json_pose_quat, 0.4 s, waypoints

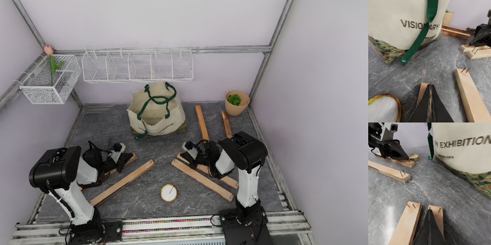R 307 -73 42, 46 81 -36, 87 -50 -2, 0. L 327 199 46, 57 -75 -34, -78 -62 5, 0. Camera -135 -24 855, 63 -7 -77, -10 -99 2
{"right": {"position": [0.307, -0.073, 0.042], "rotation": [0.290, -0.716, -0.408, -0.486], "gripper": 0.000}, "left": {"position": [0.327, 0.199, 0.046], "rotation": [0.267, 0.743, -0.343, 0.509], "gripper": 0.000}}

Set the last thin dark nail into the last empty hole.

{"right": {"position": [0.312, -0.072, 0.047], "rotation": [0.287, -0.712, -0.407, -0.496]}, "left": {"position": [0.338, 0.203, 0.050], "rotation": [0.248, 0.744, -0.339, 0.519]}}
